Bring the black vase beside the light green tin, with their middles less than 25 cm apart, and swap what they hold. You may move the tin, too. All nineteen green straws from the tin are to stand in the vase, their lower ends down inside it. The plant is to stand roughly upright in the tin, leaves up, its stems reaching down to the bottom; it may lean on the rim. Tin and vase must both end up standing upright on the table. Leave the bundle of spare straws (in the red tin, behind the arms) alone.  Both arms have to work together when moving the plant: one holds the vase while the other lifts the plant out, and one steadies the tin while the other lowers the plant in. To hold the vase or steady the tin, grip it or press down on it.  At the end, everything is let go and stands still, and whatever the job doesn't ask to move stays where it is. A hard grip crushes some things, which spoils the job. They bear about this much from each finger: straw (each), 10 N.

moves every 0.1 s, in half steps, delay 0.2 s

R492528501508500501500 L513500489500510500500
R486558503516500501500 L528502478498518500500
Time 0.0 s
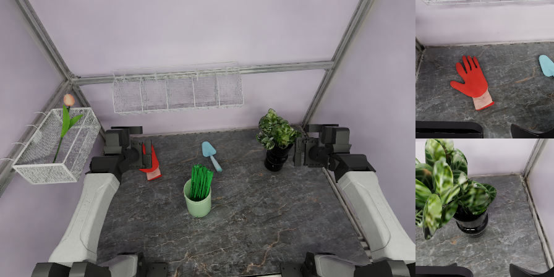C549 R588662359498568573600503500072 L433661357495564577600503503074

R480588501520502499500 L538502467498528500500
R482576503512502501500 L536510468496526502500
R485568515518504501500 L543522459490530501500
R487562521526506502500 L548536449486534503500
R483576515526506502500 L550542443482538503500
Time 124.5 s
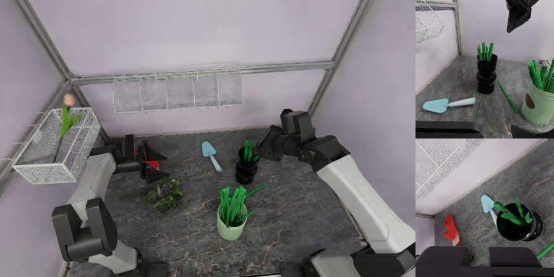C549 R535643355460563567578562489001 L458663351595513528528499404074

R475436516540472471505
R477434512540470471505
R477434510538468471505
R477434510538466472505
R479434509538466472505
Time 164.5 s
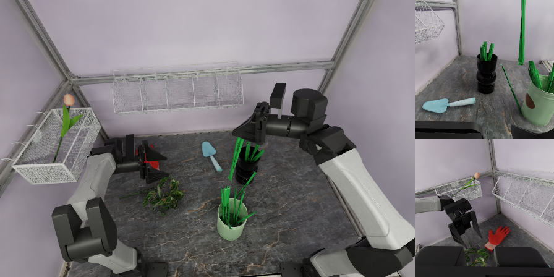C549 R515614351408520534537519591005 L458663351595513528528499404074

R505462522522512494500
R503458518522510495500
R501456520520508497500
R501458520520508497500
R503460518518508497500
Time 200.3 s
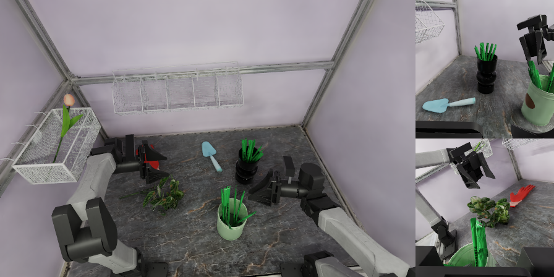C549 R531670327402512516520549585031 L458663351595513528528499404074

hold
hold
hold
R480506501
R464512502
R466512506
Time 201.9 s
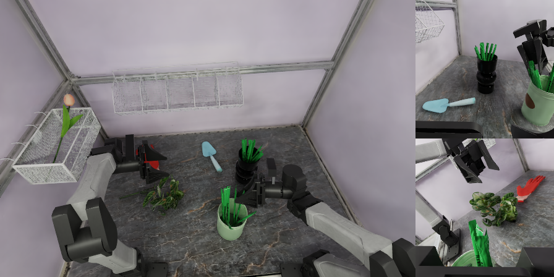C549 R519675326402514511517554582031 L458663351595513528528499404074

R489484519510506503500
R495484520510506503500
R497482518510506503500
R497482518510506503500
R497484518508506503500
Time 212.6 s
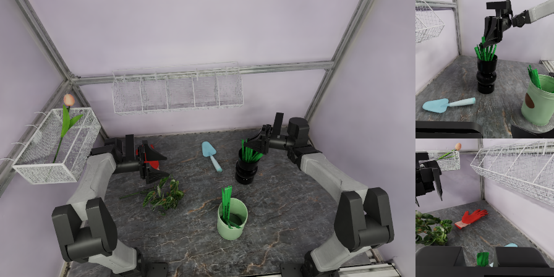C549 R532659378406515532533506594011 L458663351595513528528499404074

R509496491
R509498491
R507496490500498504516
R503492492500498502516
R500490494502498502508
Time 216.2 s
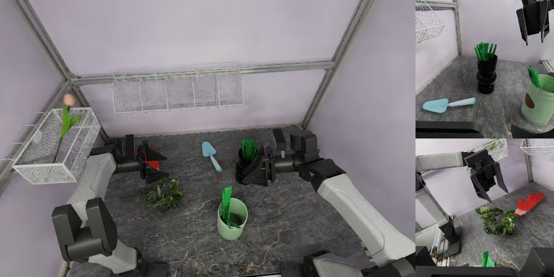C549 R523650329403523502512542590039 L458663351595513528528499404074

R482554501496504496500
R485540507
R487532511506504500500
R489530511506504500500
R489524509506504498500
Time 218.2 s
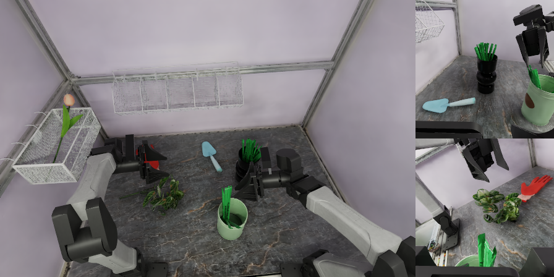C549 R519668328403526502514544589039 L458663351595513528528499404074

hold
R482510501
R466520504
R468520504
R467512508
R469502512
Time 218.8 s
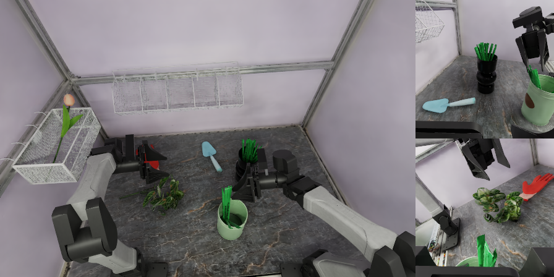C549 R516670327403526501513545588039 L458663351595513528528499404074

R467498512
R477498508
R483496511
R483496509
R480498507
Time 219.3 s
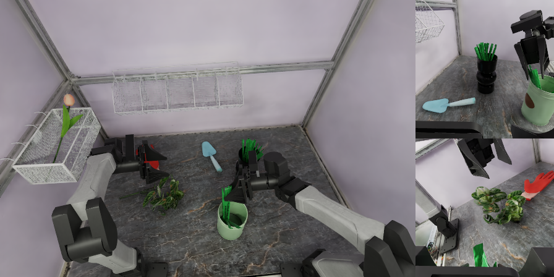C549 R510672328404526501514545588039 L458663351595513528528499404074

R480498507
R480496507
R481494509
R487490507
R491488507
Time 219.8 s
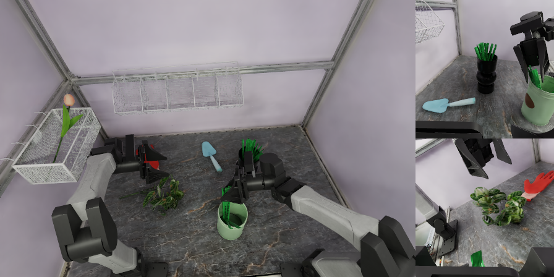C549 R507674328404527501514546588039 L458663351595513528528499404074

R495486508
R495488508
R496488506
R496488506
R496488506
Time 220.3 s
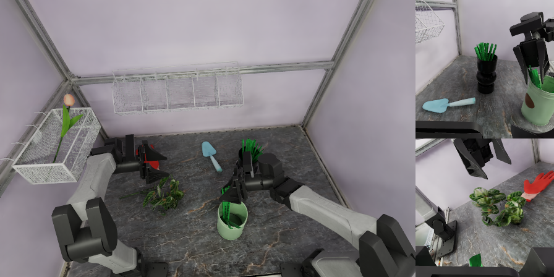C549 R506674328404527502514546588039 L458663351595513528528499404074

R496488504
R498488504
R498488504
R498492504
R500496502
hold
R500502500500500500473
R500502500500500500473
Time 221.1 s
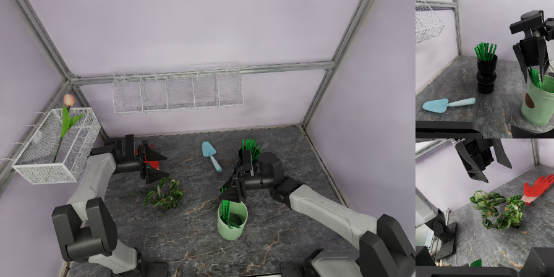C549 R506672329403526502514544588039 L458663351595513528528499404074

R500502500500500500485
R500502498498500500505
R502504498
R502504498
R502504498
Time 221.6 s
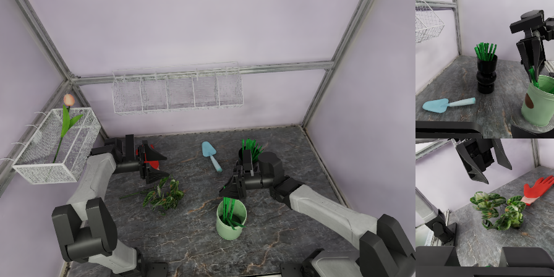C549 R506672329403525502514544589012 L458663351595513528528499404074

R502504498
R502504498
R502504498
R502504498
R502504498
R502504498
R500504498
R500504498
R500504498
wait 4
R500502498500500500508
R500502498500500500508
R500502498500500500494
R500502498500500500488
hold
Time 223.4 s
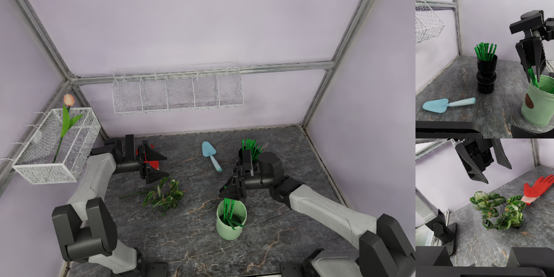C549 R506672329403525502514545588017 L458663351595513528528499404074

hold
hold
hold
R500498500502500500508
R500498502502500500508
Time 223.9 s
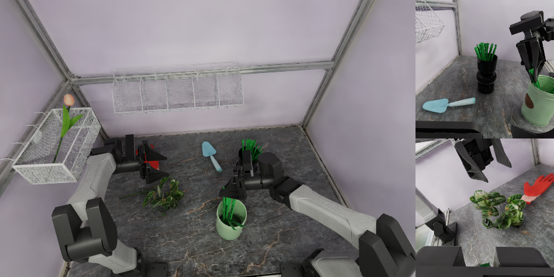C549 R506673329403526502514545588006 L458663351595513528528499404074

R498498500502500500495
R498498500502500500491
hold
hold
hold
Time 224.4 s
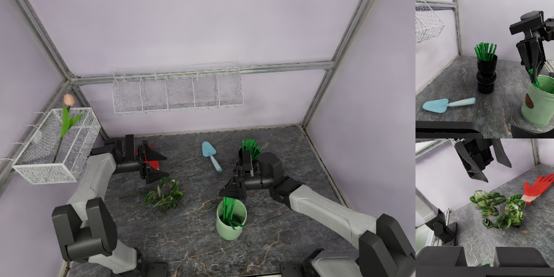C549 R506673329403526502514545588005 L458663351595513528528499404074

hold
R499480508
R499462514
R501438520
R500418526
R502408530
R506412528
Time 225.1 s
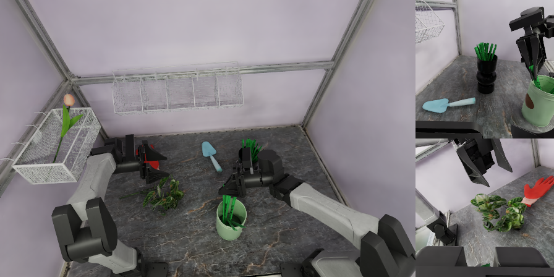C549 R504666330403525503514544589005 L458663351595513528528499404074

R511446519494498496500
R512480507490498495500
R510506497490496493500
R508510497490496495500
R508502499494496498500
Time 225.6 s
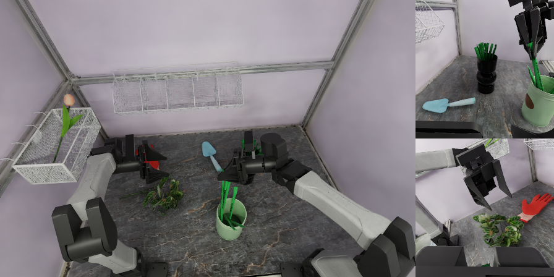C549 R504654334403524504515543589005 L458663351595513528528499404074

R506496500
R506494502
R502492502
R500494502
R500496502
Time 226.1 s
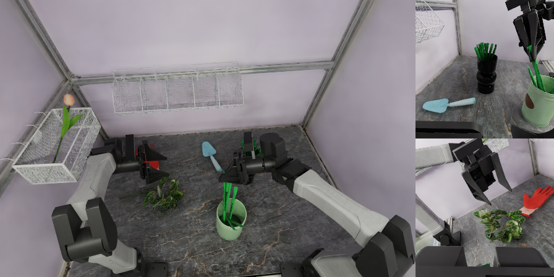C549 R505655334403526502514546588005 L458663351595513528528499404074

hold
hold
hold
R499464512502502500500
R501430522504504500500
R502400530508504499500
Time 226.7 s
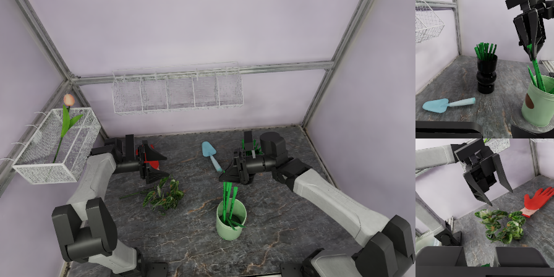C549 R505654334403526501513546588005 L458663351595513528528499404074

R504394528510506499500
R508404523510508495500
R513416521511510491500
R518424527515516489500
R522428536519520487500
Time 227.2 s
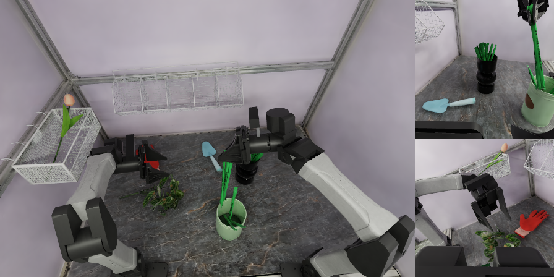C549 R505631340403522505513536592005 L458663351595513528528499404074

R531446550523522488500
R536462565527524488500
R536490565523522488500
R526506556517518489500
R517512543511514491500
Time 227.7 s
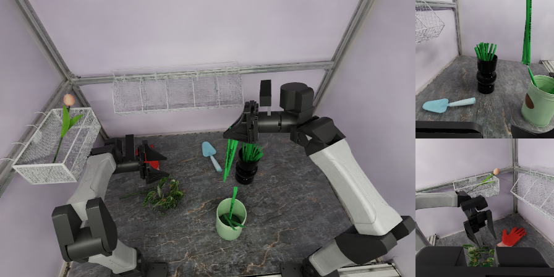C549 R509612348404521518522518596005 L458663351595513528528499404074

R514508535511512493500
R512502531510510495500
R512498527510510497500
R512498527508510497500
R512498527508510497500
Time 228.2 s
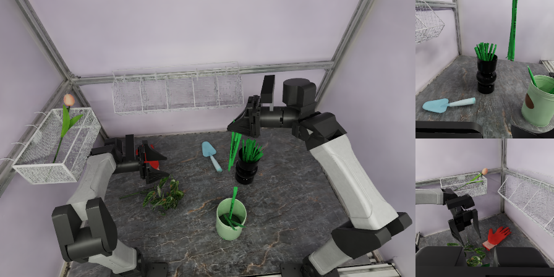C549 R512612355406523524527510596005 L458663351595513528528499404074

R510498527508510497500
R509502521506508496500
R505504514504508498500
R503504512502506498500
R503504512502506498500
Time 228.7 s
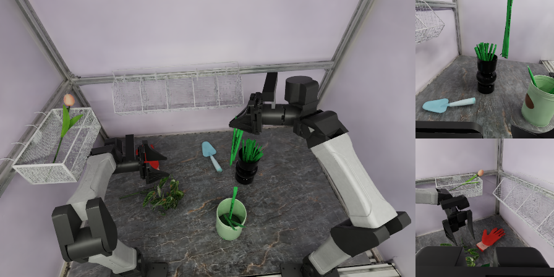C549 R513611357406522527529506596005 L458663351595513528528499404074

R503504512502506498500
R503504510
R501504508
R500502506
R500502504
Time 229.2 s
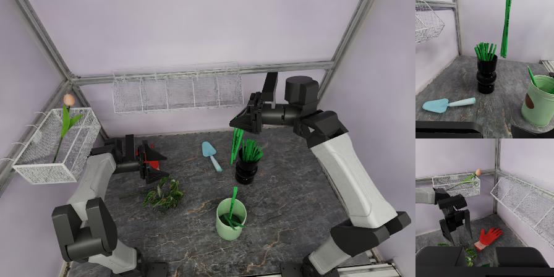C549 R513611358407523529531505595005 L458663351595513528528499404074

hold
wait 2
R517516517
R534528534
R553530552
R557518552
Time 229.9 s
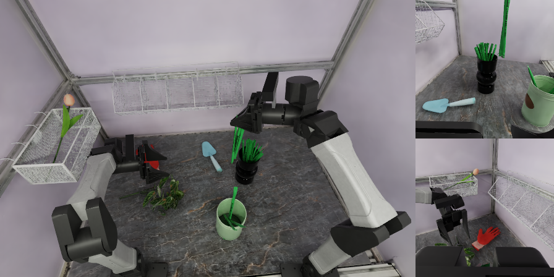C549 R516614362408524532534504594005 L458663351595513528528499404074

R538506535502490502500
R534494528504488504500
R538484525504486504500
R535480516504486504500
R533510512500490504500
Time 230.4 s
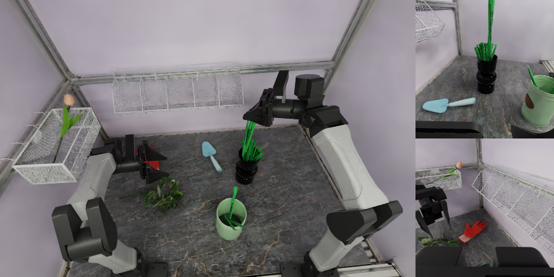C549 R528618375409524535537504593005 L458663351595513528528499404074

R524544504496488502500
R511572493494488502500
R501574488500490504500
R497550482508492505500
R493524480518492507500
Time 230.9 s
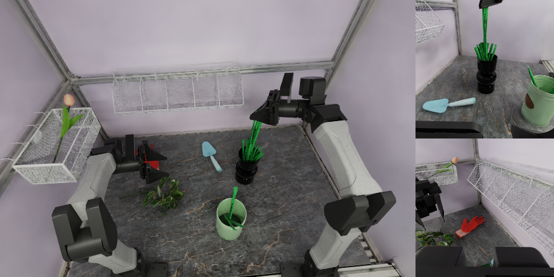C549 R534633381409527532536511593005 L458663351595513528528499404074

R493508482526492508500
R493512482526492508500
R495520486522494507500
R495530490518494505500
R495536490518494505500
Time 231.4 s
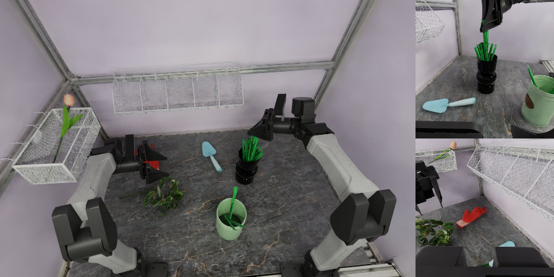C549 R534647379409526531535511593005 L458663351595513528528499404074

R496532494518496505500
R496528494518496505500
R496504496520496505500
R496486496518496503500
R498480496514498503507
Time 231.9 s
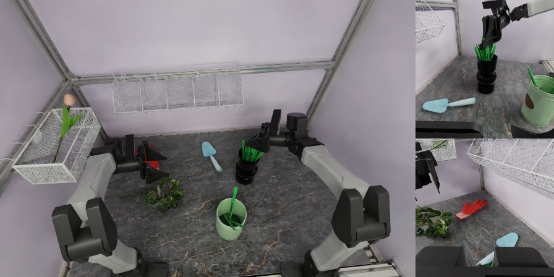C549 R534662378408525530533510594005 L458663351595513528528499404074

R498480496512498503507
R498480494510498503505
R499480492508498503500
R499482492506498500500
R499482490
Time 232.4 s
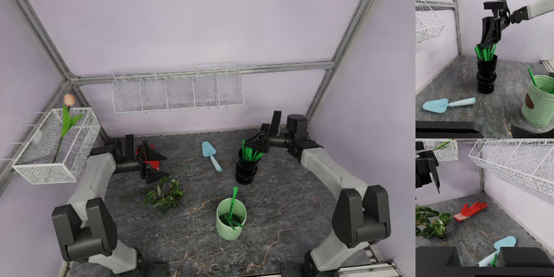C549 R533661379408523531533506594011 L458663351595513528528499404074

R499484490504500500516
R499484490504500502516
R499488492502500502508
R498494498
hold
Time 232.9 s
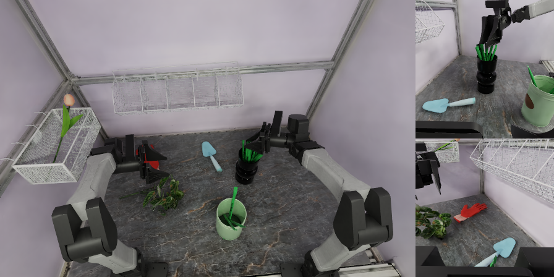C549 R534659378407522531533504594029 L458663351595513528528499404074

hold
hold
hold
R500500498
R502496498
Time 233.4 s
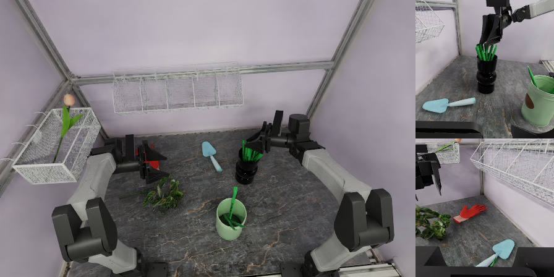C549 R534659378407521531533503594027 L458663351595513528528499404074

R514468495
R525440490
R547410481
R560384472
R556400446506492498500
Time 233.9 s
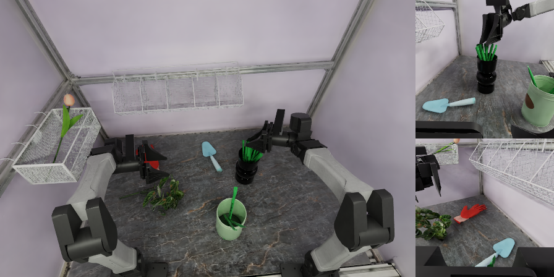C549 R537655378408522532534506594027 L458663351595513528528499404074

R543428421506486498500
R521470427500486498500
R499502424502484500500
R487522421506482500500
R480534406510480501500
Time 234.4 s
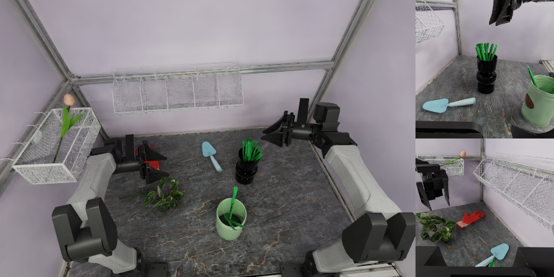C549 R545639369407519532532499595027 L458663351595513528528499404074

R485518433514484499500
R482510435522484499500
R477508432526482500500
R474520416524480502500
R478510438522482501500
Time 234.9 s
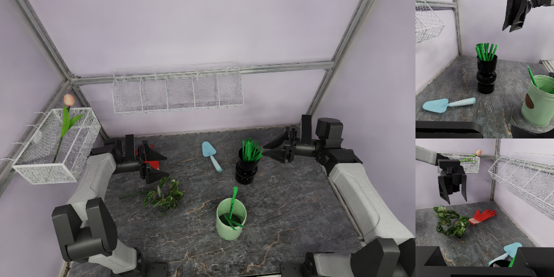C549 R544645355405518526526496596027 L458663351595513528528499404074

R480508441524482502505
R478512436526482500505
R475522420524480500500
R478512436520484501500
R480510439522484501500
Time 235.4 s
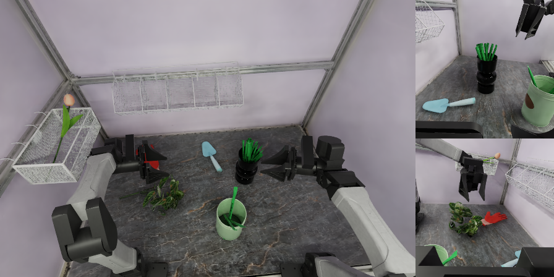C549 R540649341403515520517486597031 L458663351595513528528499404074

R480516437522484501500
R477524422522480499500
R482514439520484501500
R482514439520484501500
R480520435520484501500
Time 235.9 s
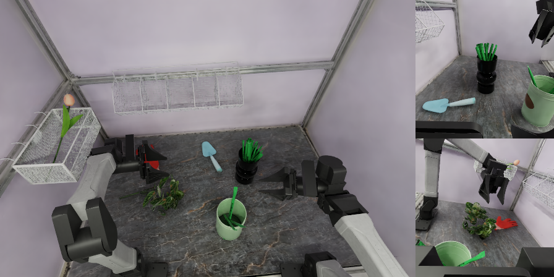C549 R536653324401513512508474596031 L458663351595513528528499404074

R477526422520482499500
R484518443516488499500
R485524451516490499506
R483534455514494499506
R481540451514492497500
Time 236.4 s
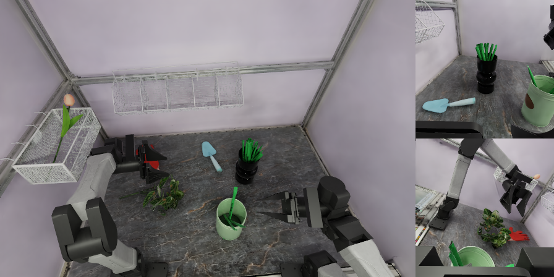C549 R533655310401510502498463593032 L458663351595513528528499404074

R488528471510498499500
R488524493508504499500
R487534507502506498500
R485540507
R489530509
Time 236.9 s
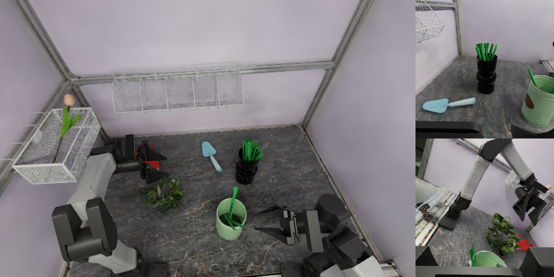C549 R530661301401510496492455589037 L458663351595513528528499404074

R491520509502506498500
R491514507
R492516505
R492520505
R494520506500504500500
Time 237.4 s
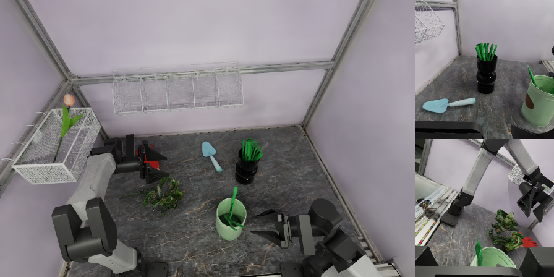C549 R528667301401511497492455589037 L458663351595513528528499404074

R494516506
R496508506
R496502506
R498502506
R498504506
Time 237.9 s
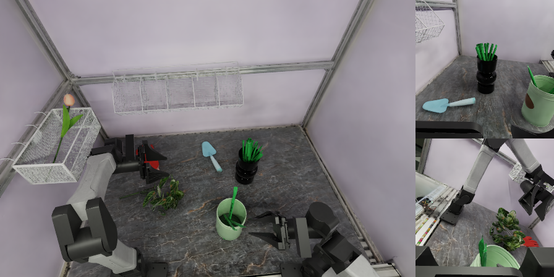C549 R527669301401510498493455589037 L458663351595513528528499404074

R498504504
R498506504
R500506502
R500506504
R500506502
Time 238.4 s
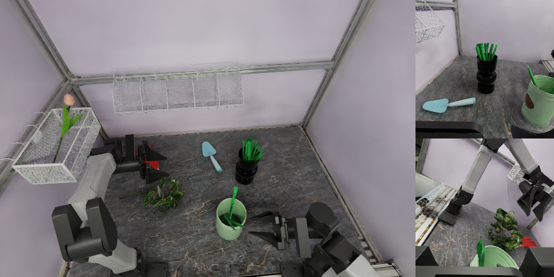C549 R527669301401510498494454589037 L458663351595513528528499404074

R500504502
hold
hold
hold
R480508499
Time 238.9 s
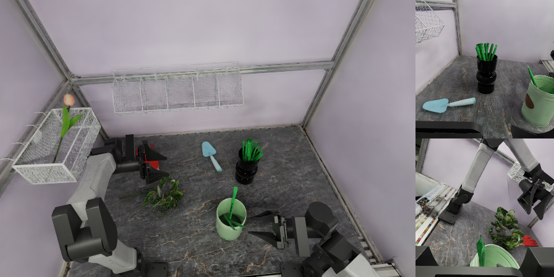C549 R527670301401511498494455589037 L458663351595513528528499404074

R464516498
R466514498
R467504508
R469488514506508504500
R467486510506504504500
R477488512506506504500
